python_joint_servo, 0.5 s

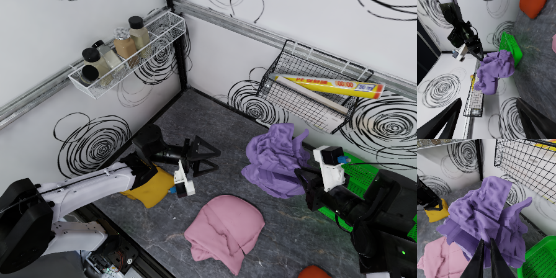R joints 14 102 96 -33 -39 -23, 445 -85 293, 45 75 -49, 84 -53 -5, 12. L joints -6 82 42 38 59 91, 356 125 268, 43 -90 -1, -1 1 -100, 92. Camera 148 5 766, 44 30 -85, 56 -83 0
right.servo_j([0.237, 1.772, 1.680, -0.576, -0.678, -0.395])
right.gripper.move(0.012)
left.servo_j([-0.106, 1.435, 0.728, 0.671, 1.025, 1.581])
left.gripper.move(0.092)

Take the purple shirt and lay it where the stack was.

right.servo_j([0.237, 1.771, 1.679, -0.575, -0.678, -0.395])
right.gripper.move(0.000)
left.servo_j([-0.150, 1.457, 0.801, 0.498, 0.902, 1.649])
left.gripper.move(0.093)
